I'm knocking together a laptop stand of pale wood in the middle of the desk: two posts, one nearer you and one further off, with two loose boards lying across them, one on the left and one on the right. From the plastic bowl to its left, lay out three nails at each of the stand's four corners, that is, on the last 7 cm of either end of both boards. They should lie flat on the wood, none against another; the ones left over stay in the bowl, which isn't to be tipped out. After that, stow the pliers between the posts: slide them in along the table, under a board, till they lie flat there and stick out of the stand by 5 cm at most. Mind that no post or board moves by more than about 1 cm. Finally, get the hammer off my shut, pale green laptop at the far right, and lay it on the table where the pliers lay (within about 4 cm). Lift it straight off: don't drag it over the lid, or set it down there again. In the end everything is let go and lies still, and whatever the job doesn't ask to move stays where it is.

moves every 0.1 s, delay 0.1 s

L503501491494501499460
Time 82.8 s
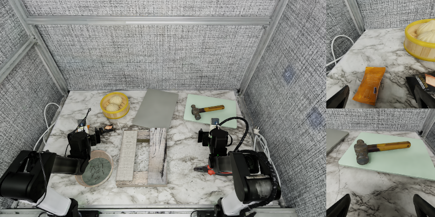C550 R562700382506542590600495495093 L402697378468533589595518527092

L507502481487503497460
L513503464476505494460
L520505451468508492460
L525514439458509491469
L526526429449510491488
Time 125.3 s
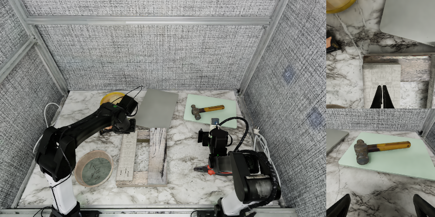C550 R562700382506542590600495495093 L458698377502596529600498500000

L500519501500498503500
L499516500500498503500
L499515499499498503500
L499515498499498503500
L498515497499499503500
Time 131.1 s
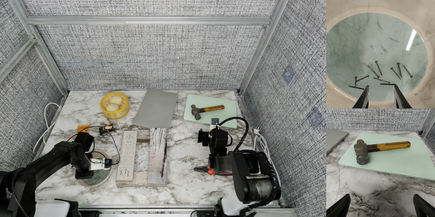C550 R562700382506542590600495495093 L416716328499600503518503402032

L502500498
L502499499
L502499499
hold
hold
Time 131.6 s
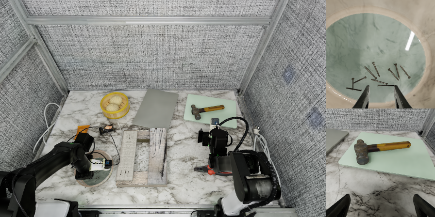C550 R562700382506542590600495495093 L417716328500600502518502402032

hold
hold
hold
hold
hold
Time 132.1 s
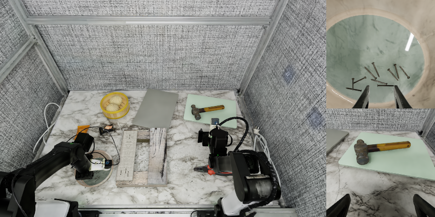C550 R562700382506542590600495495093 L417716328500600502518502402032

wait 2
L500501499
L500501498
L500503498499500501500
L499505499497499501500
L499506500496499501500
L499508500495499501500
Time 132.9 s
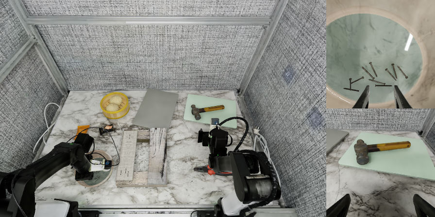C550 R562700382506542590600495495093 L417716327500600500518500402032

L500506501496500501500
L500505502497500501500
L500505502
L499505502
L499505502498499501484
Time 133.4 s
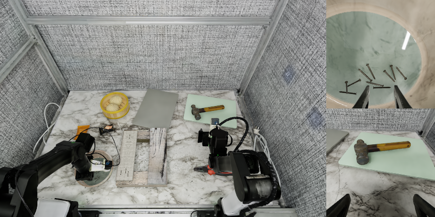C550 R562700382506542590600495495093 L417717327500600498518498402032

L499505502498499501484
L500506500497499501491
L500505499498499501493
L499495499500499500493
L499485500502499500493
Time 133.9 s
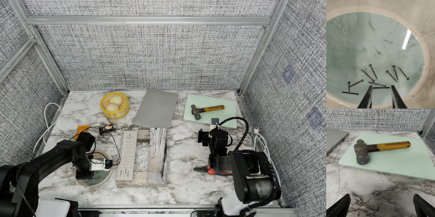C550 R562700382506542590600495495093 L417717327499600497518497402023

L500470500502504496490
L501457502503509491490
L502453504503513487490
L503456500501515486490
L504472494499513490490
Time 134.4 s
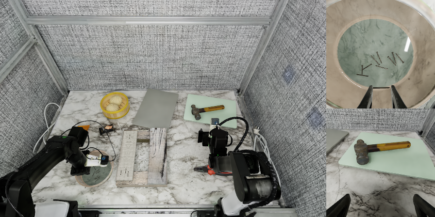C550 R562700382506542590600495495093 L416704329509600501510500401023

L505484493498510493490
L504492494499506496490
L502494498500503498490
L501494501
L501494502
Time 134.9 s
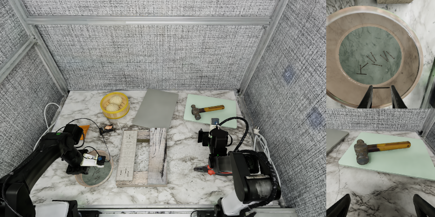C550 R562700382506542590600495495093 L417701327513599497502497400023

L501494503502500499504
L500496503502500499490
L500498502501500500493
L500500500500500500493
L500500500500500500493
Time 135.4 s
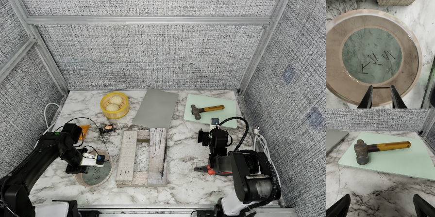C550 R562700382506542590600495495093 L418700328514599499502499400023

hold
L507499508
L514499515500500501490
L527499529500499503490
L538501539499499504490
L545501550500497506490
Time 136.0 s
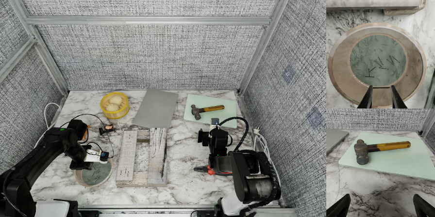C550 R562700382506542590600495495093 L425698334514599497498498400023

L547500556501495507490
L548500558501494508490
L548501558501494508490
L547502555500494509504
L545503552499494509490
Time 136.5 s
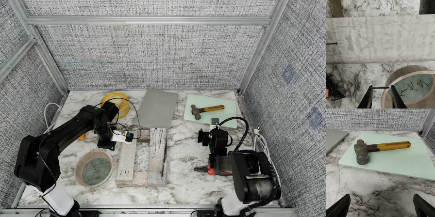C550 R562700382506542590600495495093 L445697356509600499498500400023

L541506545498495510493
L536510539498495510493
L521521522497496509493
L509530509498497507490
L498527499497497506490
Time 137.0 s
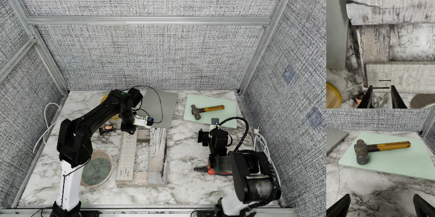C550 R562700382506542590600495495093 L463698376504600501500501400023

L496520499499498505490
L498516501500498504490
L498516500499499504504
L498515500499499504500
L498514500499499504490
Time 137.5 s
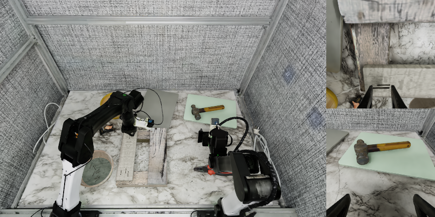C550 R562700382506542590600495495093 L462700375503600501502501400023

L498514500499499504490
L499511499499499503490
L500506500
hold
hold
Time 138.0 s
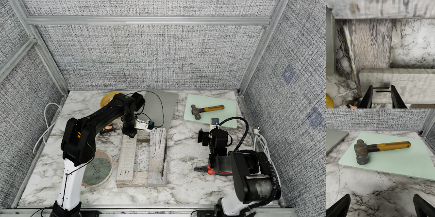C550 R562700382506542590600495495093 L462704375499600500503500400023

L500498500500500500504
L500498500500500500490
L500498500500500500493
L500498500500500500493
L500498500500500500493
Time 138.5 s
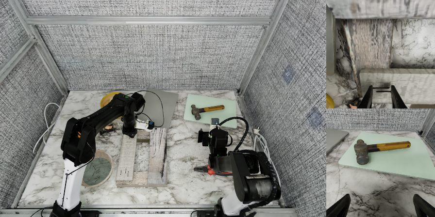C550 R562700382506542590600495495093 L462704375499600500503500400023

hold
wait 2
L501500501
L501503502
L501504502
L501505501
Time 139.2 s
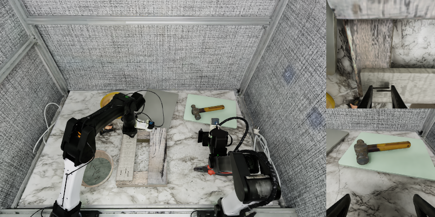C550 R562700382506542590600495495093 L462703375499600500503500400023

L501504501
L501503502
L501503502500500500514
L501503502500500500507
L501503502
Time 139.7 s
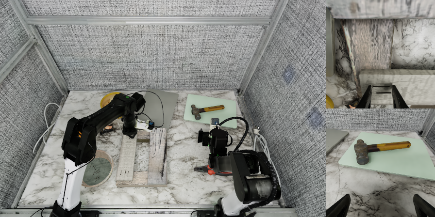C550 R562700382506542590600495495093 L462704375499600499503499400030

L501502501
L500490500
L498478498
L483475482500486499483
L467478464499472499483
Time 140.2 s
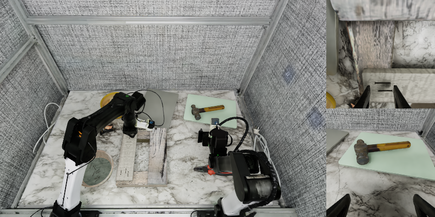C550 R562700382506542590600495495093 L462702376499600500505500400023

L450484445499458499491
L445482444504449497500
L444485447508444496500
L446490450508442496500
L447495450508442497500
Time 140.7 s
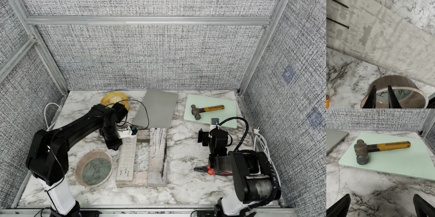C550 R562700382506542590600495495093 L440699349498600496558498418014

L447497450507442497500
L450504452506444497500
L453510455505445498500
L469527469503462499500
L482541482502478499500
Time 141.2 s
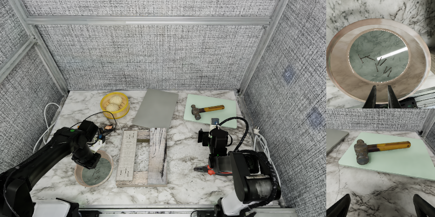C550 R562700382506542590600495495093 L420701328500600500596500473014

L493545496502490499500
L497542505504495499500
L499525510505497499500
L500512511506498499500
L500502509506498499500
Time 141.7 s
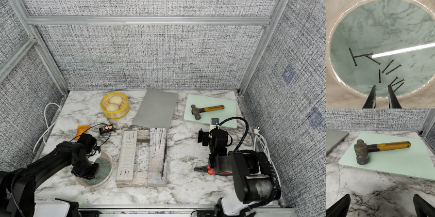C550 R562700382506542590600495495093 L419715325500600498598500479014

L499501504504498499500
L498501501
L498501500
L498501499
hold
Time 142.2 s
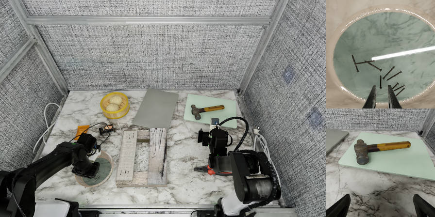C550 R562700382506542590600495495093 L419716327501600501598500481014

hold
hold
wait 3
L500502500498501501500
L501504502496501501500
L501506501494501501500
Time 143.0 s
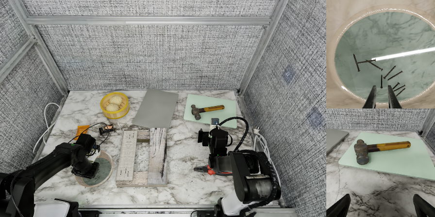C550 R562700382506542590600495495093 L419716326501600501598500481014

L501506502494501501500
L501504504496501501500
L501505504
L501505504
L501505504
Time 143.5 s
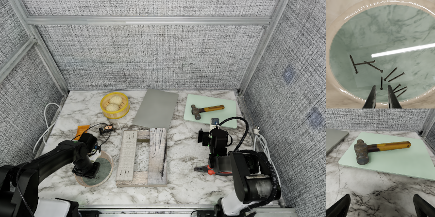C550 R562700382506542590600495495093 L418717326500600495598500481014

L501505504499501500486
L501505504499501500486
L501504503
L501504502
L501494502500501500500
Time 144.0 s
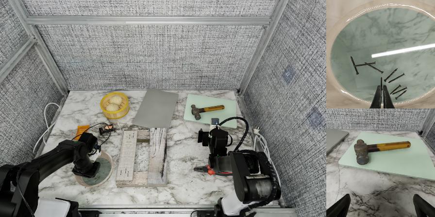C550 R562700382506542590600495495093 L418717326499600496598500481001

L501484502502501500500
L501469503507494500500
L501456505512488499500
L501453503513483499500
L500457500511481499500
L499474497505486501500
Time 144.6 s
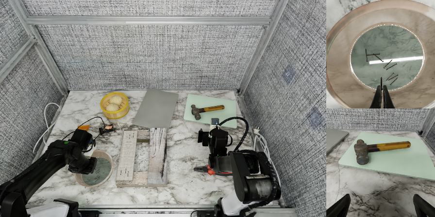C550 R562700382506542590600495495093 L419703329502599512600499495001

L499487496501492501500
L499495498499496502500
L499496500
L499496502
L500496502
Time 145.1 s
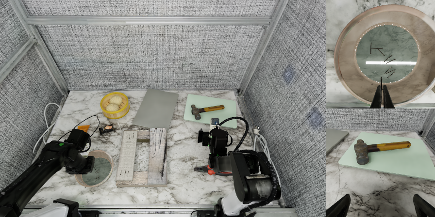C550 R562700382506542590600495495093 L418701327501599513600499503001

L500496503
L500497502
hold
hold
hold
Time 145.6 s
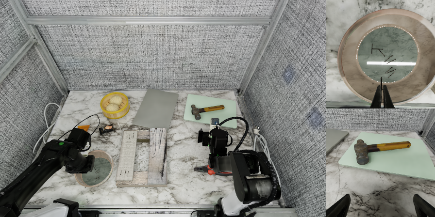C550 R562700382506542590600495495093 L418700328499599513600500503001

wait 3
L507499509
L514499518498500500500
L527498534497500500500
L536497547496499499500
L544496557497498499500
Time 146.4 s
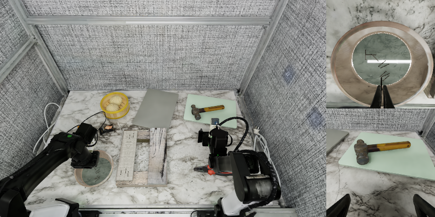C550 R562700382506542590600495495093 L425699336498600507600502500001

L548496562497497499500
L550496562496497498500
L549497558494497499500
L544500550492497499500
L541503542490497499500
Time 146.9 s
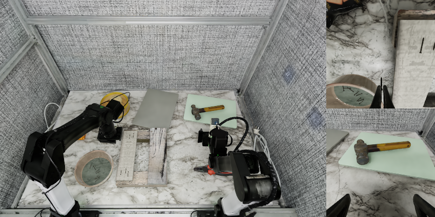C550 R562700382506542590600495495093 L446697366499600506600501500001

L526514522491497499500
L514524507493498499500
L503522492494498500500
L501515493495499499500
L501511494496499499500
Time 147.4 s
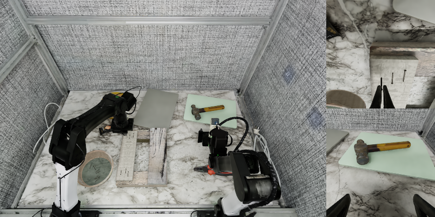C550 R562700382506542590600495495093 L453700373499600502600501502001

L501510495496499499500
L500510495497499499500
L500510495497499499500
L500509495497500500500
L500506497
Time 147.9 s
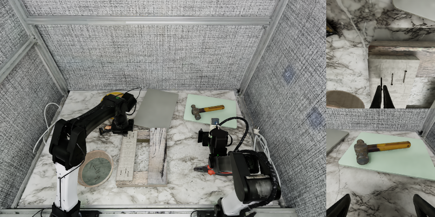C550 R562700382506542590600495495093 L453702373500600500600500502001

L500503499
hold
hold
hold
hold
